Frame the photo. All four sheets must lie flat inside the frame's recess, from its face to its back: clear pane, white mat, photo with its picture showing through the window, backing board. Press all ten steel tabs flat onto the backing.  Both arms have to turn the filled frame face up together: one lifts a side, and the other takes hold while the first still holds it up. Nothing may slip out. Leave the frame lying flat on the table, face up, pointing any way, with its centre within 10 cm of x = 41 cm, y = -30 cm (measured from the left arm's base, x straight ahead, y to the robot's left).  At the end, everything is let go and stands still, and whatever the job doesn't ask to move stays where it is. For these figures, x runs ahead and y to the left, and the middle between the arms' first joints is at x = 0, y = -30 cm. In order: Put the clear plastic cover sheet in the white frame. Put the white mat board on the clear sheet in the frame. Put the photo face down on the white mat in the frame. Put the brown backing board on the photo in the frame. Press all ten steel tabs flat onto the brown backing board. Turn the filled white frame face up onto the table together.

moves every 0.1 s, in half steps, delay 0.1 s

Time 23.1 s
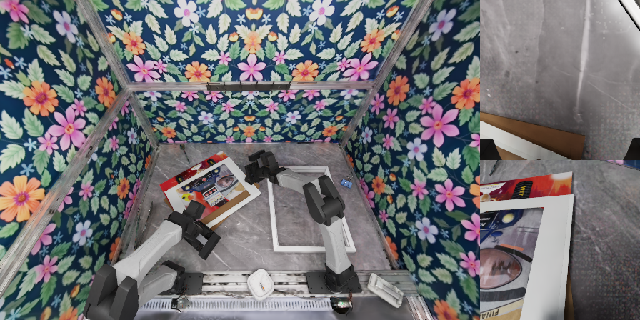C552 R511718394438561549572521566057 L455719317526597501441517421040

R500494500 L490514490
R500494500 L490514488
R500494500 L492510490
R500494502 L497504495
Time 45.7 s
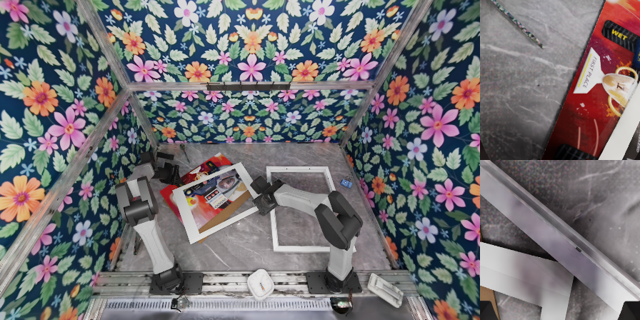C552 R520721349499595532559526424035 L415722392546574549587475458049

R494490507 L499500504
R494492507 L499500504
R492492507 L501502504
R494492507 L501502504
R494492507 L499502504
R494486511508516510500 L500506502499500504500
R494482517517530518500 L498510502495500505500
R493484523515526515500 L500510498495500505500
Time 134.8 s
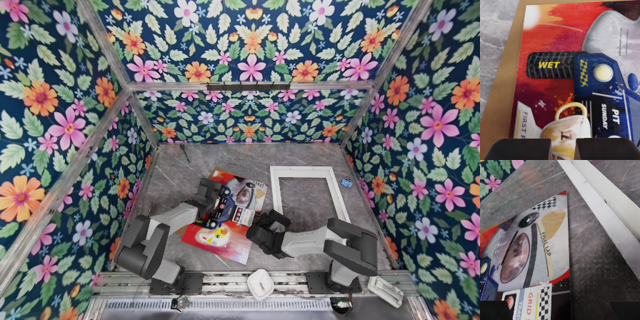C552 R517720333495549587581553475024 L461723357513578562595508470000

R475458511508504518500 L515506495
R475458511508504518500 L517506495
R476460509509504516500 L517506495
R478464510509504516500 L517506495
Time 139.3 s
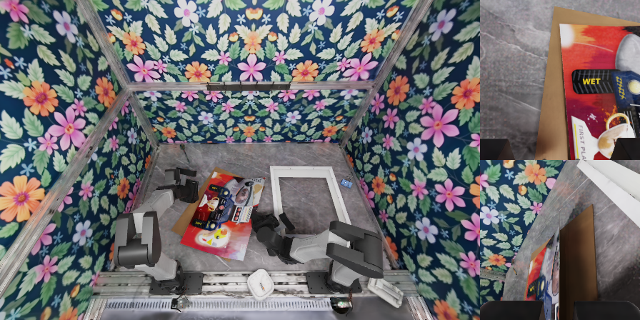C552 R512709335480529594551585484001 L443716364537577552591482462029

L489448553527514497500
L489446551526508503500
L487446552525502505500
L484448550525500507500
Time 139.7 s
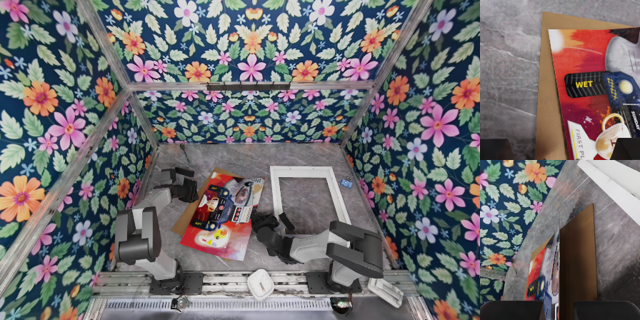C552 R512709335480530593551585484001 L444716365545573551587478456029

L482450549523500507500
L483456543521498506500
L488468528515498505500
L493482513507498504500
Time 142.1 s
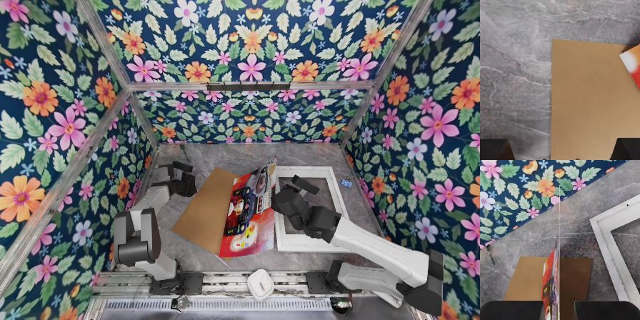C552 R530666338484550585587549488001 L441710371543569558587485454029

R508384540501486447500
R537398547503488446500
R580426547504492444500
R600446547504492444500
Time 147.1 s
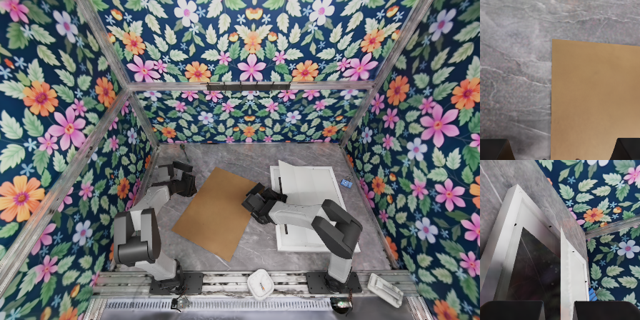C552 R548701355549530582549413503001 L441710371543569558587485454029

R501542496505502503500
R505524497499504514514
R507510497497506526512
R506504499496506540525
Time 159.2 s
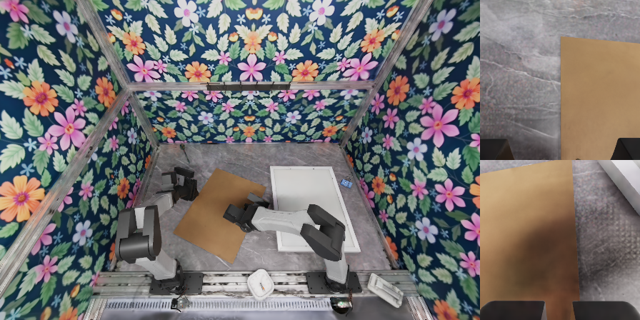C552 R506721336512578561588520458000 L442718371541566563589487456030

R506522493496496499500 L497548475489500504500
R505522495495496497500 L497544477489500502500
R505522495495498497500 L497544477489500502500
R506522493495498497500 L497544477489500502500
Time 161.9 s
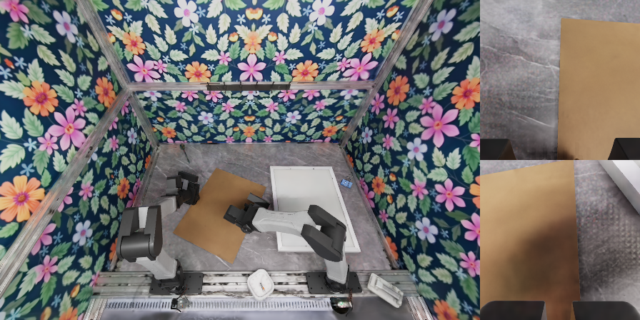C552 R506721336511578562589521459000 L443723369535569563591492458028

R506522493493498496500 L535508477492504488500
R506522493493498496500 L534508476492504488500
R506522493493498496500 L534508476492506488500
R506522493493498496500 L532508476492506488500
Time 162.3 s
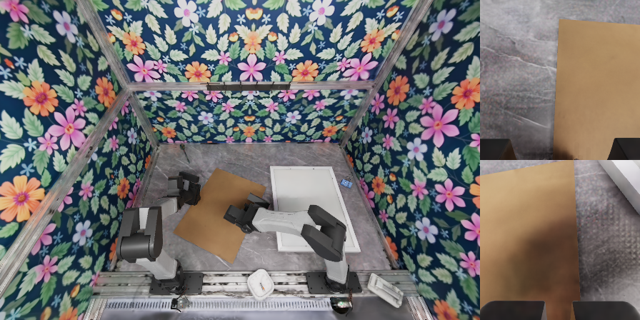C552 R506721336511578562589521459000 L444723369534569564591493459028

R504522493493498496500 L533508478492506488500
R504522493493498496500 L529508479492506490500
R504522493493498496500 L522506484491506492500
R504522493493498496500 L517506485493504492500
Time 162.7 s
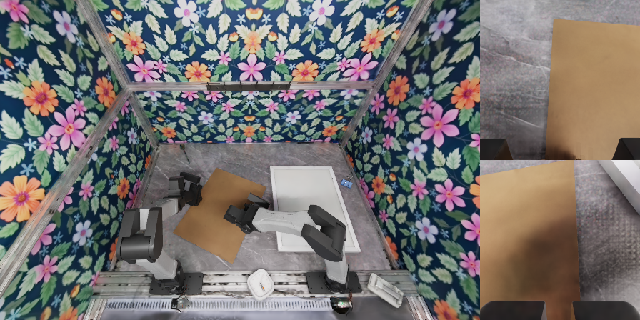C552 R506721336511578562589521459000 L446723368536569563590491458031

R504522493493498496500 L517506489495504493500
R504522493493498496500 L515506489495504493500
R504522493493498496500 L515506487493504492500
R504522493493498496500 L515506487493504492500
R504522493493498496500 L515506487493504492500
R504522493493498496500 L515506489495504493500
R504522493493498496500 L517504489495504493500
R506522493493498496500 L515506487493504492500
R506522493493498496500 L515506487493504492500
R504522493493498496500 L515506489495504493500
R502522492493498496500 L519504488494504491500
R499522494493498496500 L522506484490504488500
R496522497493498496500 L526506483491504484500
R494522499495498497500 L528504483490504481500
R492520498492498498500 L528502481490504480500
R492520498494498499500 L528500483488506479500
R492520498494498499500 L528488481487506475500
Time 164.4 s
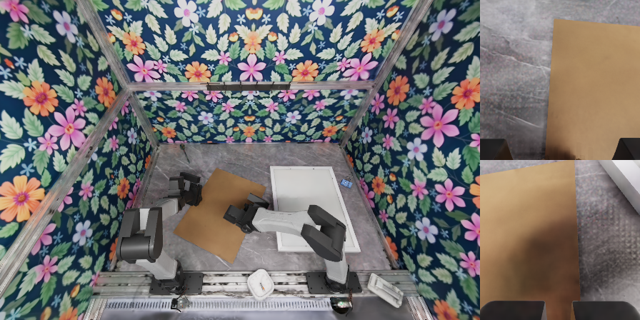C552 R506721336511578562589520459000 L446723368536569563591491459031

R492520498494498499500 L530476484487506473500
R490518498494500501500 L528466485487506467500
R488516498493500503500 L525458489486506460500
R488514500493502505500 L521452496485506452500
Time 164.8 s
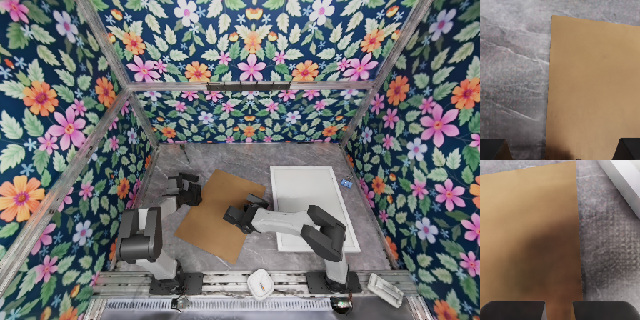C552 R507721335512577563590518461000 L446723365540571558590482461031

R487514501493502505500 L517444506488506449500
R500500500500500500500 L500500500500500500500
R500500500500500500500 L500500500500500500500
hold
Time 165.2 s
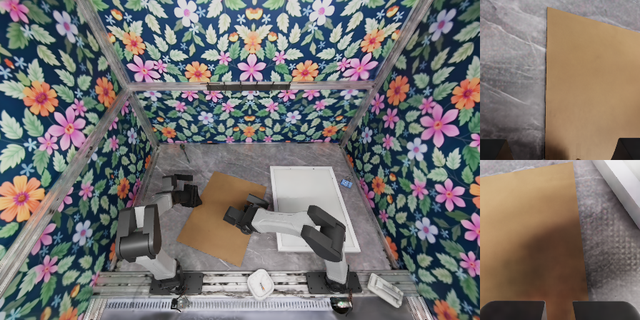C552 R508721335514577562591515461000 L447722361549571551587465464030

hold
L499496504
R500492500 L499498504
R500482500 L499498504
R500472502 L499498504
R498462502
R506462501493496496500 L499498504
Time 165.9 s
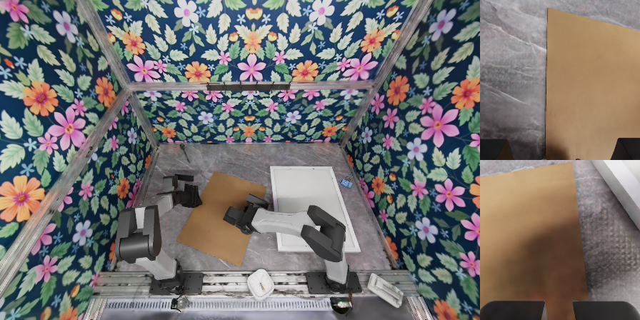C552 R508721334515577562591514461000 L447722361549571551587466464030

R510460502489492494500 L494498507
R511458504483488492500 L492498509
R512456509484486490500 L492498509
R516462510490490498500 L492498509
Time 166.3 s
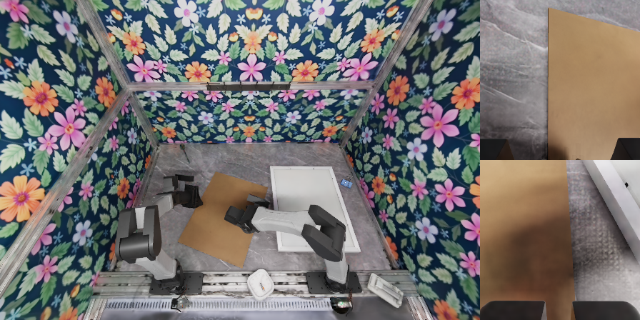C552 R513720331520582554593501463000 L448722360550571550586464464030

R514468509499492504500 L492498509
R519470506505496507500 L492498509
R517478508505498507500 L492498509
R515486507503498505500 L492498509
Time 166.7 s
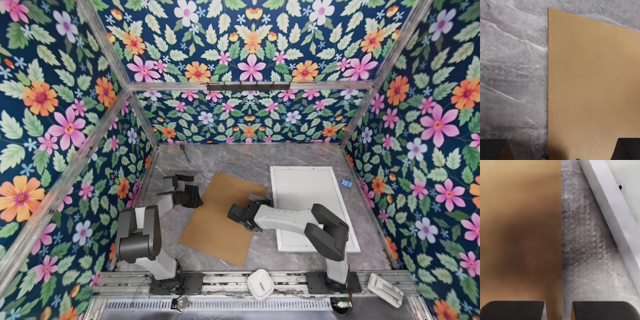C552 R516720330520583551594499466000 L448722360550571550586464464030

R510488510 L492498509
R510492510 L492498509
R510498510 L492498509
R510502510 L492498509
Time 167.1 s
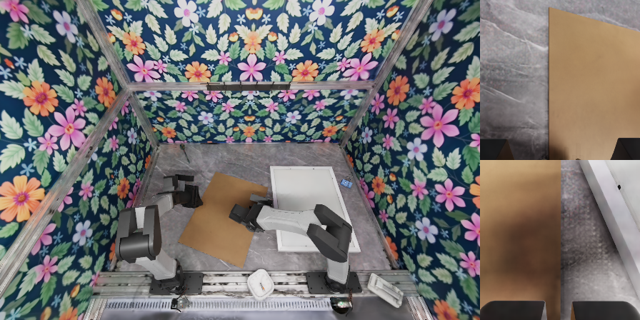C552 R516721330518583552594500467000 L448722360550571549586464464030

R510508510 L492498507
R510514510 L492498507
R510514510 L492498507
R510514510 L492498507
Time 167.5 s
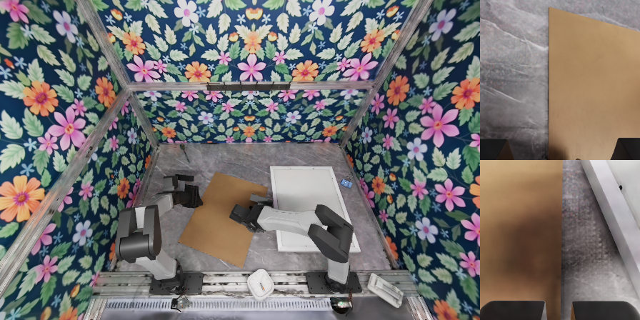C552 R516721330517583553595501468000 L448722360550571549586464464030

R510514510 L492498507
R510514510 L492498507
R510514510 L494498507
R510514510 L494498507
R510514510 L494498507
R510514510 L494498507
R510514510 L495498505
R510514510 L495498505
R510514510 L495500505
R510514510 L495498505
R510514510 L497500505
R510514510 L497500505
R510514510 L497500505
R511514508 L495500505
R511516508 L491496502514494503500
R512518509 L485492501524486503500
R512520509501504496500 L485494483520488512500
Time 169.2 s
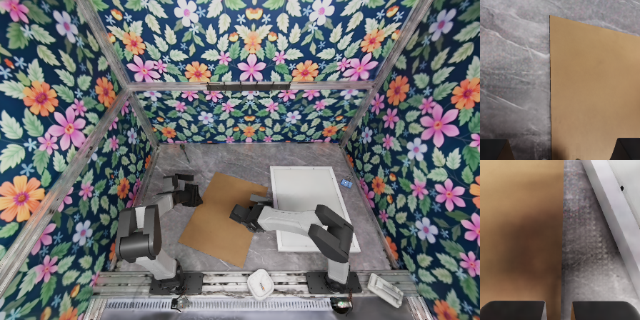C552 R516721330517583553595501469000 L448722363550568554586467462029

R512522509499504496500 L484494468510488519500
R512522509499504496500 L486494479509490524500
R512522509499504496500 L493500486511492527500
R512522509499504496500 L498508489508496520500
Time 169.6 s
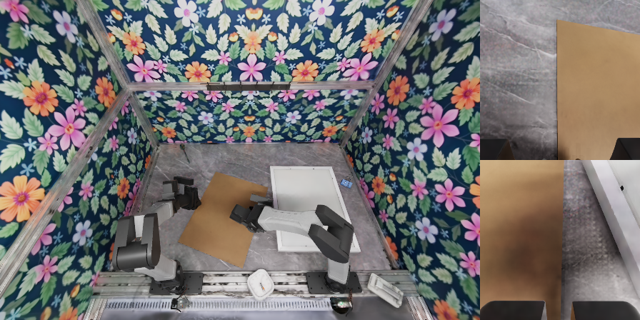C552 R516721330516583553595501469000 L446722361542568560590476463029

R512522509499504496500 L498512491503496513500
R512522509499504496500 L495506493503494507500
R512522509499504496500 L498504489501496504500
R512522509499504496500 L499506485
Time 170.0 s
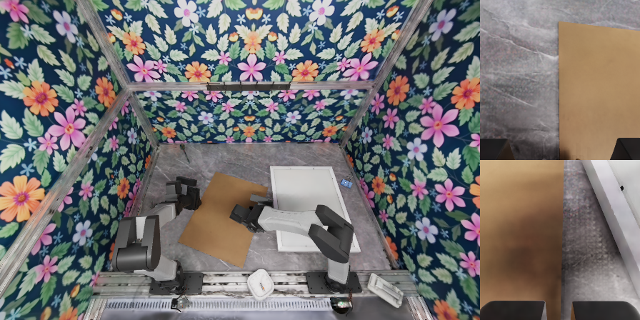C552 R516721330516583553595501469000 L446722361537568563592483463029

R512522509499504496500 L501506484
R512522509499504496500 L501506484
R512522509499504496500 L501506484
R512522509499504496500 L502502488
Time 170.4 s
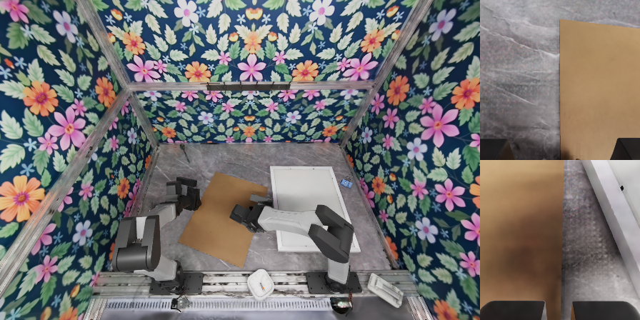C552 R516721330516583553595501469000 L446723361537568563592484464029

R512522509499504496500 L502502488
R512522509499504496500 L502502492
R512522509499504496500 L501502494
R512522509499504496500 L501502496
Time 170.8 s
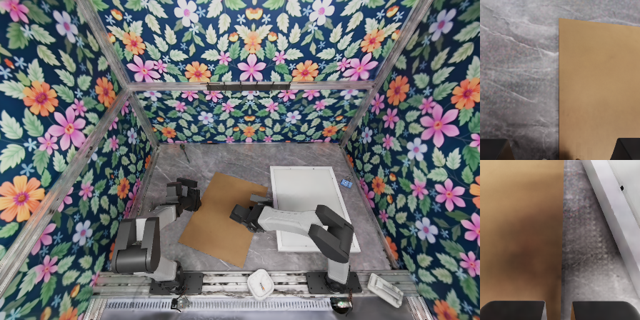C552 R516721330516583553595501469000 L446723360536568563592485464029

R512522509499504496500 L501502496
R512522509499504496500
R512522509499504496500
R512522509499504496500 L507502497498502500500
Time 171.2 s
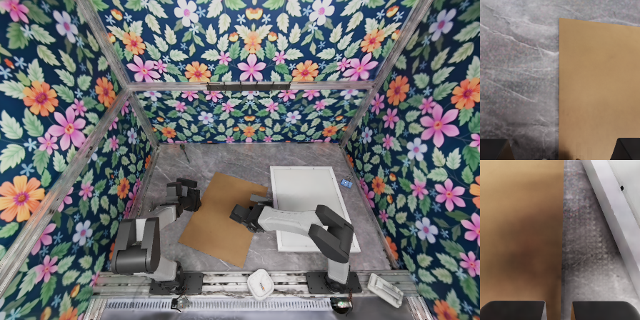C552 R516721330516583553595501469000 L446723360536568564592485464029

R512522509499504496500 L513500497498504500500
R512522509499504496500 L519500496498506500500
R512522509499504496500 L524500495498508498500
R512522509499504496500 L527500495498510498500
R512522509499504496500 L532500494499512496500
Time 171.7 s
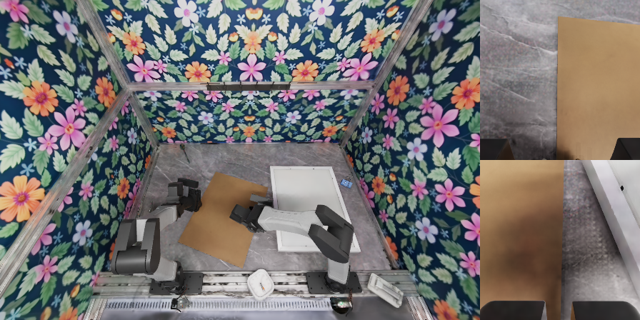C552 R516721330516583553595501469000 L447723360535569563592486464029

R512522509499504496500 L534500495499512496500
R512522509499504496500 L534500495499514494500
R512522509499504496500 L529500496499512494500
R512522509499504496500 L526500495499510494500
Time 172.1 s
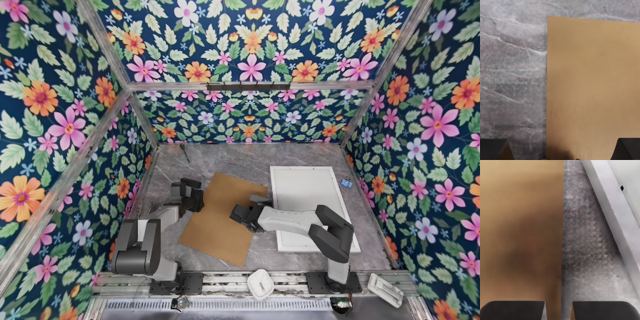C552 R516721330516583553595501469000 L449723359536570562591487462030

R512522509499504496500 L523500497499510496500
R512522509499504496500 L523500497499510494500
R512522509499504496500 L523500497499510494500
R512522509499504496500 L523500497499510494500
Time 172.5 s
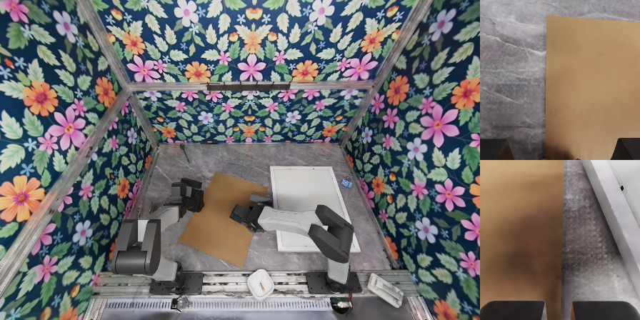C552 R516721330516583553595501469000 L449723359536570562591487461030

R512522509499504496500 L523500497499510494500
R512522509499504496500 L521500496499510494500
R512522509499504496500 L521500496499510494500
R512522509499504496500 L523500497499510494500
R512522509499504496500 L521500496499510494500
R512522509499504496500 L521500496499510494500
R512522509499504496500 L521500496499510494500
R512522509499504496500 L521500496499510494500
R512522509499504496500 L521500496499510494500
R512522509499504496500 L527486499501502494500
R512522509499504496500 L530472502504492493500
R512522509499504496500 L530464502502494488500
R512522509499504496500 L530458502502498480500
R512522509499504496500 L530458502497502473500
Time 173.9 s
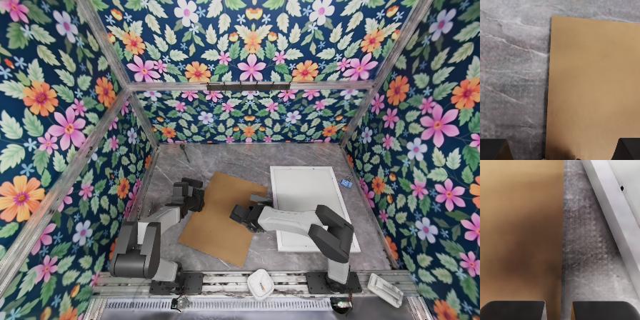C552 R516721330516583553595501469000 L450722359531570564593490466030

R512522509499506496500 L528456502495506466500
R512522509499506496500 L526458501490508459500
R512522509499506496500 L525462499489508455500
R512522509499506496500 L525470499493508464500
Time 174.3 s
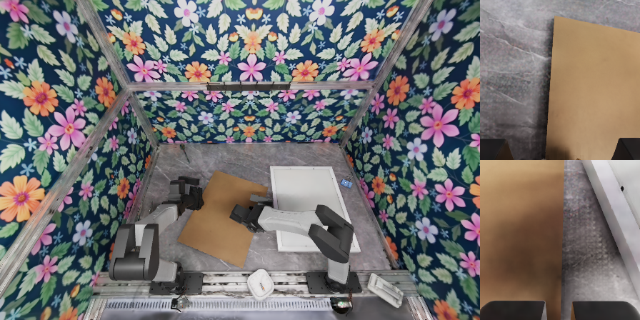C552 R517721330516583553595501469000 L449718359536569562593481468030

R512522509499506496500 L525478499495508473500
R512522509499506496500 L524484501496508479500
R512522509499506496500 L524484501498508481500
R512522509499506496500 L524484501498508481500
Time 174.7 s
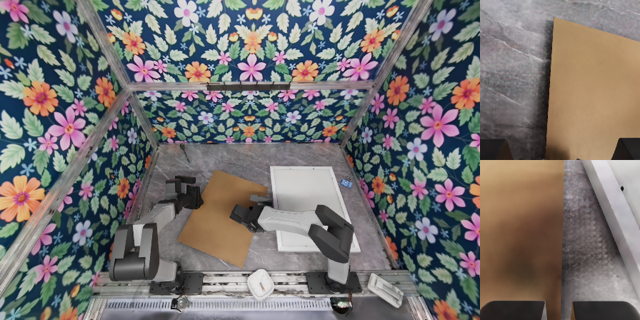C552 R517721330516583553595501469000 L449717359541568561591474468030

R512522509499506496500 L524484501497506483500
R512522509499506496500 L524486501497506483500
R512522509499506496500 L525486499499508485500
R512522509499506496500 L525488499500508488500
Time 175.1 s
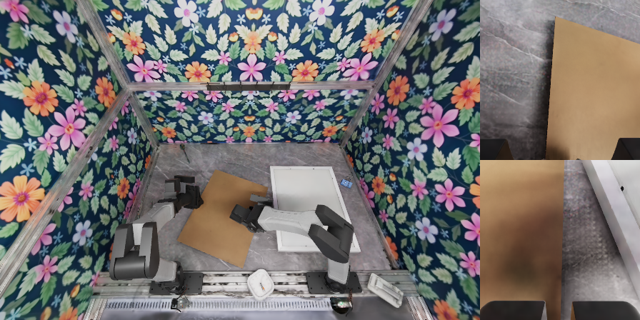C552 R517721330516583553595501469000 L449717359542568561591471469030

R512522509499506496500 L525488499502508488500
R512522509499506496500 L525488499502508488500
R511520508499506496500 L523488499502508490500
R511520508499506496500 L525488499502510490500
R511522508499506496500 L525488499502510490500
R511522508499506496500 L525488499502510490500
R512522509499506496500 L525488499502510490500
R511520508499506496500 L521488496498510479500
R512522509499506496500 L520486494494510470500
R511522508499506496500 L520482492491510463500
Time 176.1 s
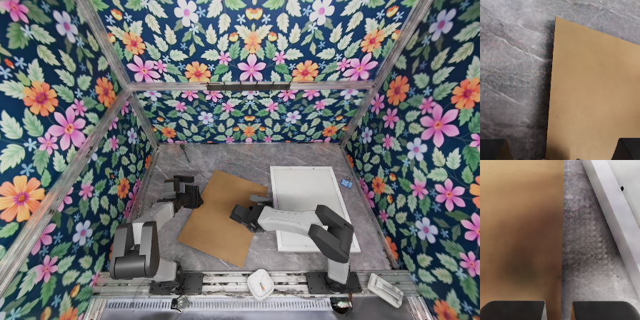C552 R517721330516583553595501469000 L449717359544567560590468470030

R512522509499506496500 L520478492490510461500
R511522508499506496500 L520474492490508459500
R511520508499506496500 L519470490489508457500
R511522508499506496500 L519464490487508452500
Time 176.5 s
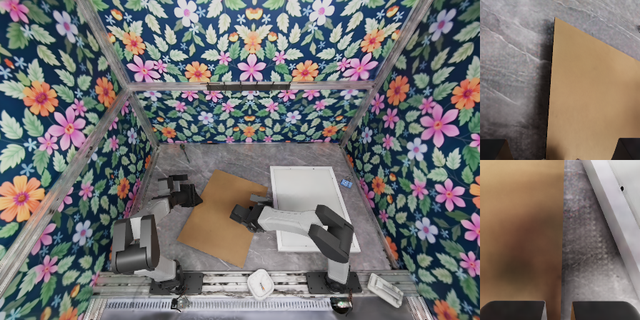C552 R517721330516583553595501469000 L449715359555562556583452472030

R511522508499506496500 L519458490486508448500
R511520508499506496500 L519456488485508444500
R511520508499506496500 L519452488484508441500
R511520508498506498500 L526454485484508441495
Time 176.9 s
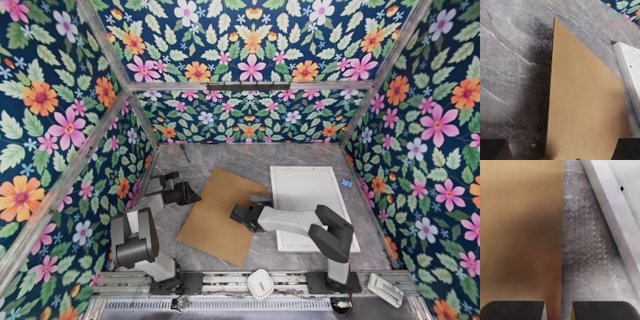C552 R517721330517583553595501469000 L449710359569551552569431476030

R511522508498506498500 L527458487485508444495
R511520508498506498500 L517462495488504450493
R511522508498506498500 L508470502491500457495
R511520508498506498500 L502478509493496466491
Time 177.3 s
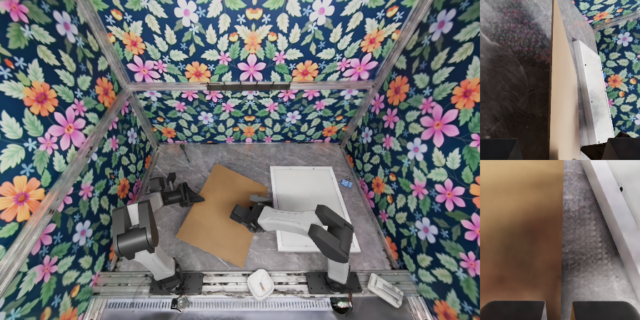C552 R517721330517583553595500469000 L456704355585531542541410483020

R511520508498506498500 L501490504491494474500
R511520506498506498500 L496504499489492485494
R511520506498506498500 L490512500491492496500
R509518508 L483516505495492503495
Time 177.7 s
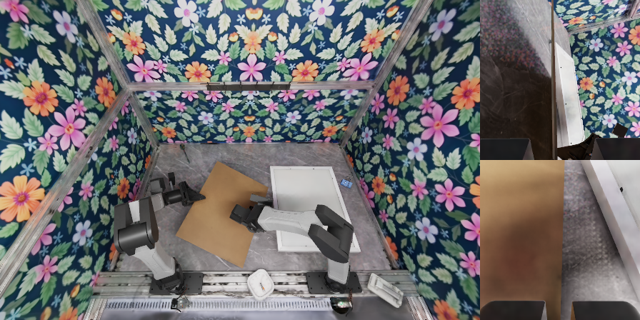C552 R517721331517583553595501469000 L458700356590517540525404486012

R509516508 L476518509501492506500
R509512508500506500500 L475518513502492509489
R506510509 L474516517508492512491
R506508509 L478508518512492513494
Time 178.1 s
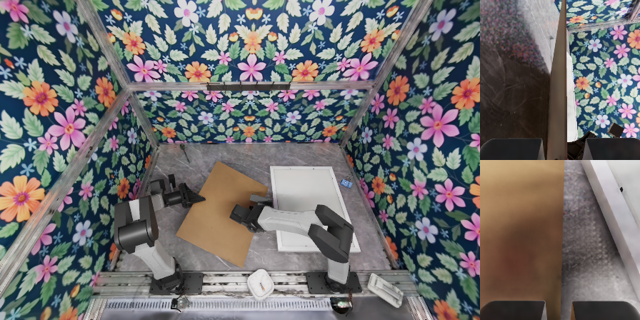C552 R517721331517583553595501469000 L458702354590517540522403492005

R506508509 L478504518512492511494
R506508509 L478504518510492510495
R506508509 L480504518510492510495
R506508509 L480504516510492510495
